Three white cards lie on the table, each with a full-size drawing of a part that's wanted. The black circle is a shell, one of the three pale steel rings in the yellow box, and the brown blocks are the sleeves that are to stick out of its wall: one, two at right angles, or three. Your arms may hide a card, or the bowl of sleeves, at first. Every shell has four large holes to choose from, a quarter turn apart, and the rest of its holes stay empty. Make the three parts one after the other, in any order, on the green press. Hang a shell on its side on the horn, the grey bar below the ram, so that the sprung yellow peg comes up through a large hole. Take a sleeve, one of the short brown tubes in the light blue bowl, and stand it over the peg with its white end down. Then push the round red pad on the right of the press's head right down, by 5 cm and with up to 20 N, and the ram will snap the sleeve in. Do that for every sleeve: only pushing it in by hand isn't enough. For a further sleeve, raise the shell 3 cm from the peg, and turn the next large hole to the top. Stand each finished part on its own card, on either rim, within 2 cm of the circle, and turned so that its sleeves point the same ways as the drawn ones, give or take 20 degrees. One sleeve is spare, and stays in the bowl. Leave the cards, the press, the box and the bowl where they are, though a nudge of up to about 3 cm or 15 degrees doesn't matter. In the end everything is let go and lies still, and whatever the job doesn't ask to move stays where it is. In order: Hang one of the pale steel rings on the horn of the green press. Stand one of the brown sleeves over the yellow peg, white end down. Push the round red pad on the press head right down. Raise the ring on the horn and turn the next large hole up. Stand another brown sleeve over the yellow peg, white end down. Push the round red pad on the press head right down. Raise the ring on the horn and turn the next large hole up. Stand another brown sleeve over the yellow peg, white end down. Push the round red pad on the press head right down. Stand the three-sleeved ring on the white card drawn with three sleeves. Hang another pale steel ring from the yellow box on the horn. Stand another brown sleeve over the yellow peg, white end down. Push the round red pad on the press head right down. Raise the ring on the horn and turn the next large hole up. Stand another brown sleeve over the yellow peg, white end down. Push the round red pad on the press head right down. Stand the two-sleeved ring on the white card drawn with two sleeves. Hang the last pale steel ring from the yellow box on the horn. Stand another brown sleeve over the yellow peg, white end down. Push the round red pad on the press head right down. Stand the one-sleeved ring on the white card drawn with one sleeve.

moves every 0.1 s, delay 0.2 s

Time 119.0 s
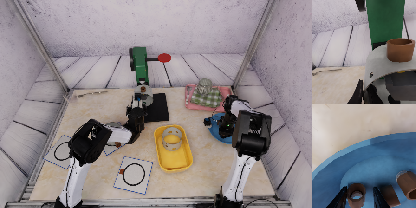C549 R587717377502600501528498596039 L468681410483497598597515518004

R499506494 L497467498508498492497
R499505494 L498473500508499492497
R500503495 L498472500508499492497
R500502497 L499472500508499492497
